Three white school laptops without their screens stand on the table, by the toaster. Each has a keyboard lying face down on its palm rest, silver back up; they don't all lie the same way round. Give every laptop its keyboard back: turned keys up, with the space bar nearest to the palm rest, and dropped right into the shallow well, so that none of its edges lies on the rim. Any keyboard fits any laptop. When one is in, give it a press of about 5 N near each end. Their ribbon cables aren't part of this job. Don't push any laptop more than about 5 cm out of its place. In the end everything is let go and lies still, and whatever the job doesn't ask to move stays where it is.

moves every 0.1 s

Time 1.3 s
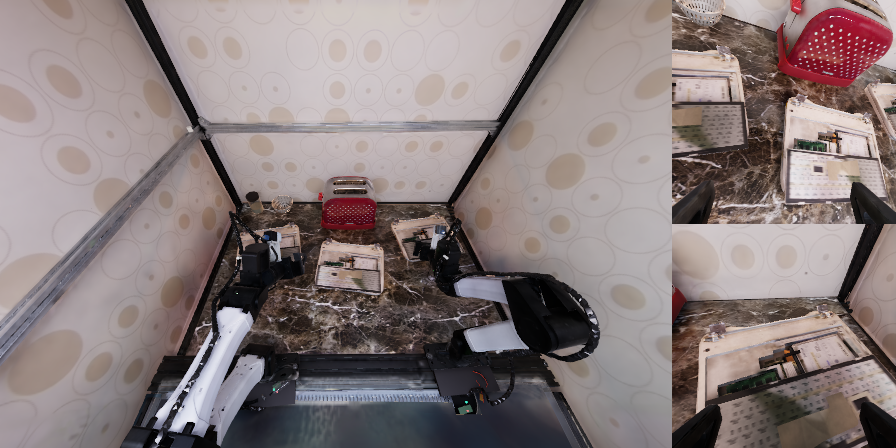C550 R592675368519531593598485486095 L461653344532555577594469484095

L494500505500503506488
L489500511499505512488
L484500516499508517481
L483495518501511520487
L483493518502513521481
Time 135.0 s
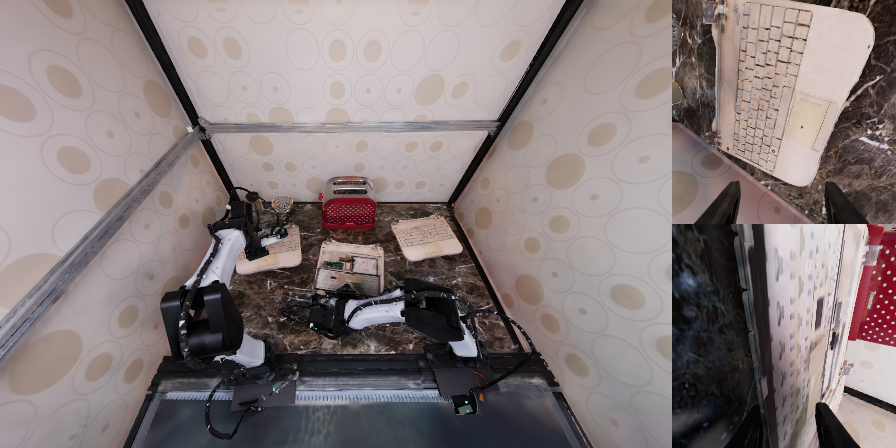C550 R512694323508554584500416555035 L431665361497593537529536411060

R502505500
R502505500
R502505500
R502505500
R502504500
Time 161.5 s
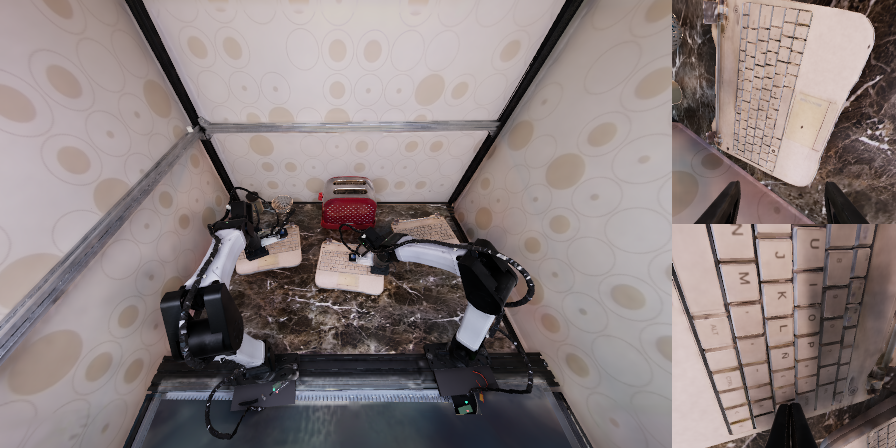C550 R543687349498594533507467594000 L431665361497593537529536411060

R458465508503500507500
R453475505503499507500
R453480504502500507500
R451482505502500507500
R447483507503500509500
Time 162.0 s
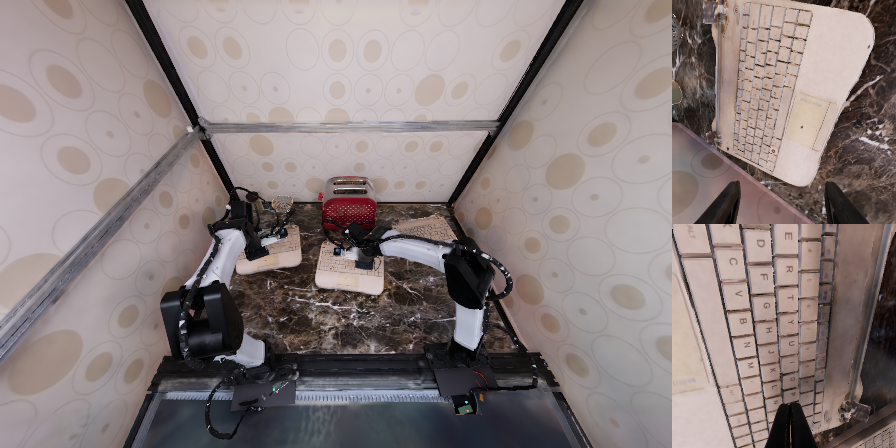C550 R527683351494594534506467594000 L431665361497593537529536411060

R446482507504500509500
R447483507503501510500
R446484506503501510500
R446485506503502510500
R447486505503502510500
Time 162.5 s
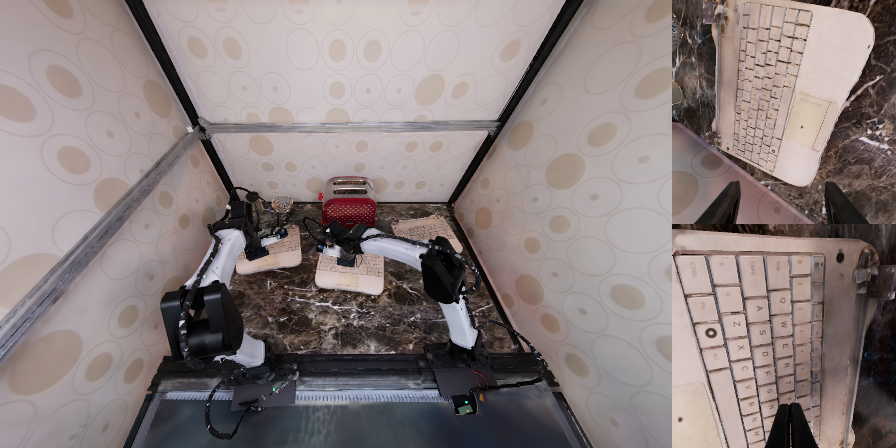C550 R509684354488593535509466594000 L431665361497593537529536411060

R447490505503502510500
R449492504503502510500
R453494504502502510500
R463491502502502509500
R475494500502501508500
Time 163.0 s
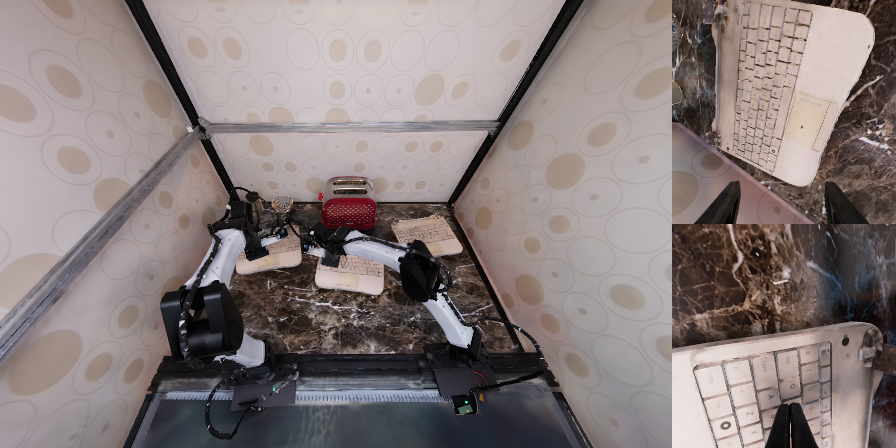C550 R496688356483592535512466593000 L431665361497593537529536411060

R483495499503501507500
R485494500503500506500
R485497500503500506500
R484496502503500507500
R484498501503500506500
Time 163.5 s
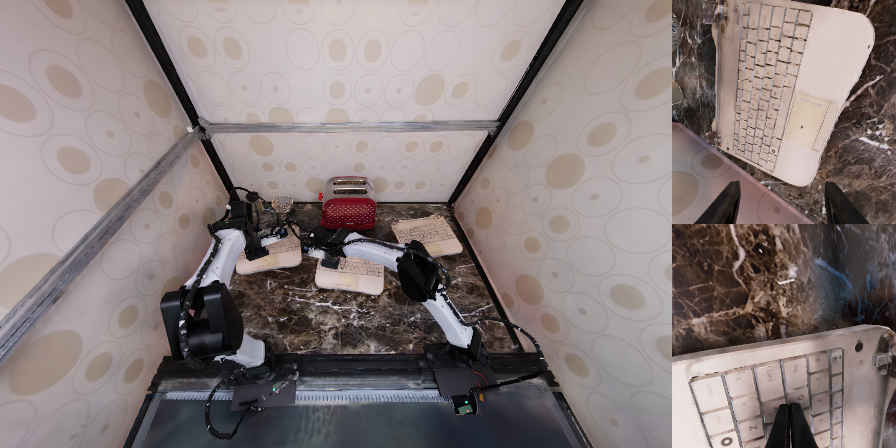C550 R496691356483592535513467593000 L431665361497593537529536411060

R485496501503500506500
R485498501503500506500
R485502501503500506500
R486504501503500505500
R487507500502500505500
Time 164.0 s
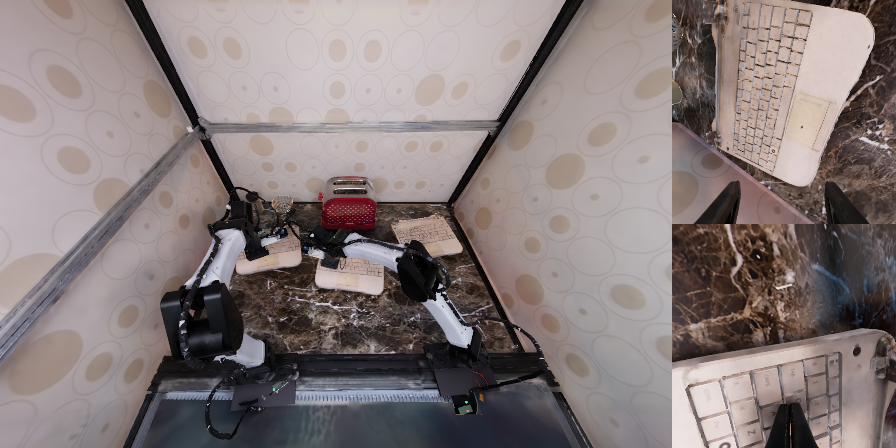C550 R495691357482591537513465593000 L431665361497593537529536411060

R487507500502500505500
R489507498501500504500
R490507496
R491507495
R492507494
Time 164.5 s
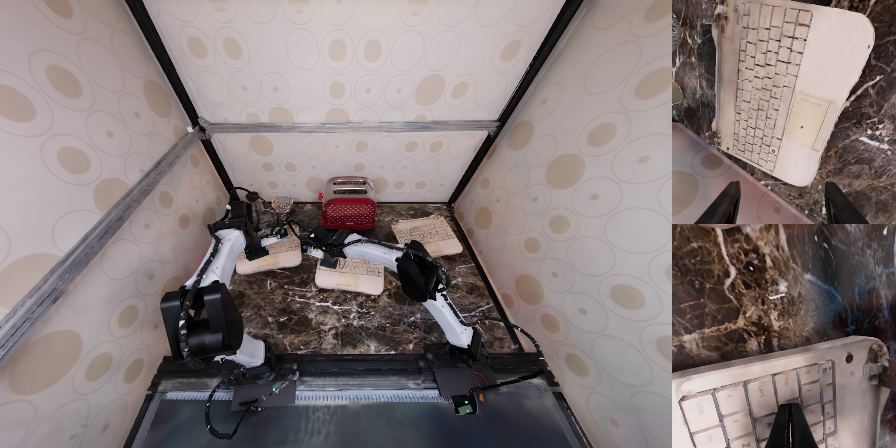C550 R494692358480590539514464592000 L431665361497593537529536411060

R492507495
R492507494
R492507494
R492507494
R497487491498499504515
R502466487496499505515
R514452477495499507526
R523439467494498508516
R532431464496499510523
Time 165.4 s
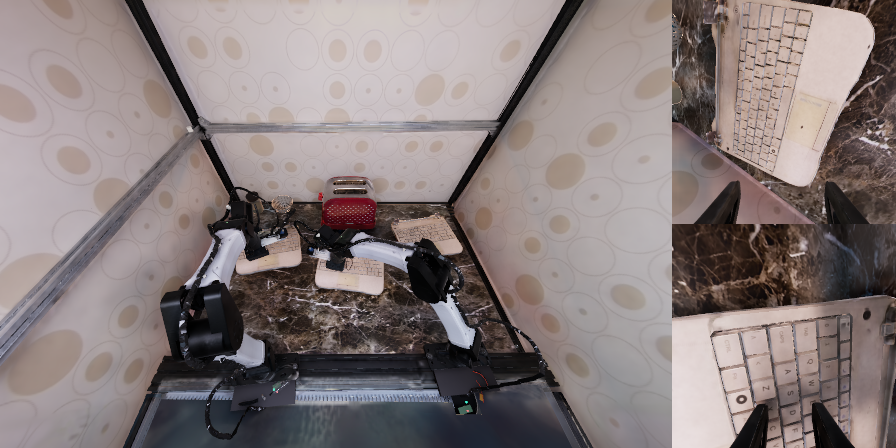C550 R502687351481593531513471595034 L431665361497593537529536411060

R530424469499500514516
R529434474500501514523
R527448477500501513516
R522459479500501511508
R512468484501500510500
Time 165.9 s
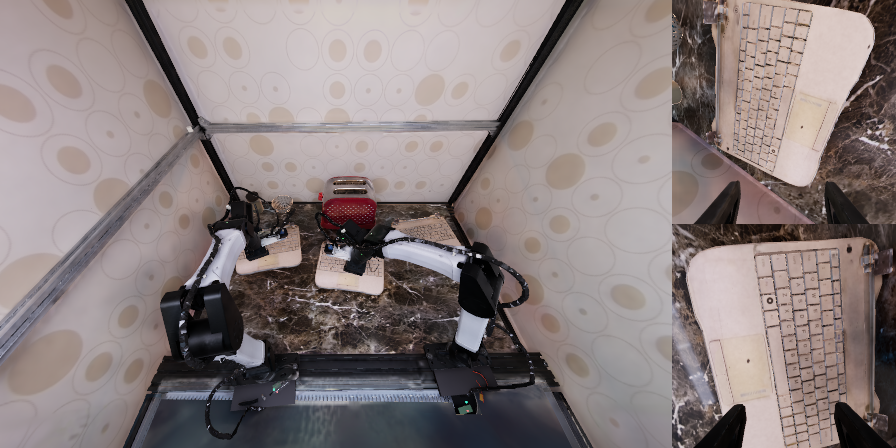C550 R517672341475593527516477596060 L431665361497593537529536411060

R507468487502500510500
R506469489502501510500
R506468490503501510500
R504468493503501510500
R502469494503501509500
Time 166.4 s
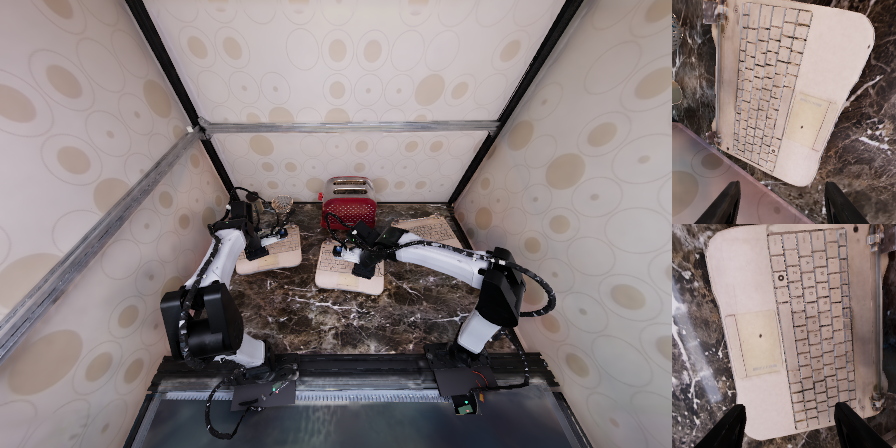C550 R523670336472593525518479596060 L431665361497593537529536411060

R501472495503501509500
R501474494503501508500
R501474494503501508500
R500472495504501508500
R500473496504501508500
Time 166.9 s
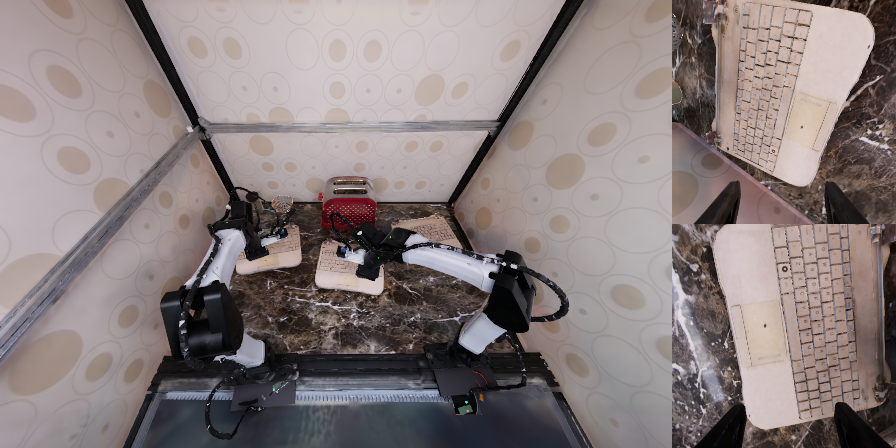C550 R526668334471593524518480596060 L431665361497593537529536411060

R499474498504501508500
R497475499503500508500
R495476500503500507500
R494477500504500507500
R493477500504500507500
